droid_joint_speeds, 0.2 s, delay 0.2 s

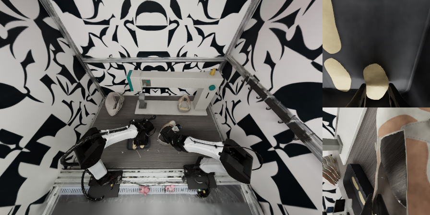R joints 50 75 32 -3 19 96, 259 -85 87, 68 29 -68, -52 -46 -72, 5. L joints -48 103 65 -52 -3 -50, 200 80 27, 0 5 -100, 1 -100 -5, 32. Camera -71 -41 802, 62 -5 -78, -7 -100 1

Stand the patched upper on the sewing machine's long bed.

[0.01, 0.01, 0.01, -0.08, -0.01, 0.01, 1.00, -0.31, -0.24, -0.08, 0.14, -0.39, 0.32, 0.77]
